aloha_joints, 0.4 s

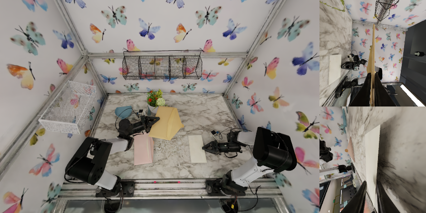R joints -23 102 38 -49 -55 -29, 210 -241 32, 13 84 -52, -2 -52 -85, 20. L joints -17 92 30 72 51 -105, 313 73 227, 36 -93 10, 7 13 99, 5. Camera -52 60 796, 63 0 -77, -1 -100 0
[-0.293, 1.613, 0.527, 1.256, 0.897, -1.825, 0.06, -0.395, 1.774, 0.661, -0.847, -0.962, -0.513, 0.23]

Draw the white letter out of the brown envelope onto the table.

[-0.293, 1.613, 0.527, 1.256, 0.897, -1.825, 0.00, -0.434, 1.792, 0.690, -0.956, -0.927, -0.572, 0.24]
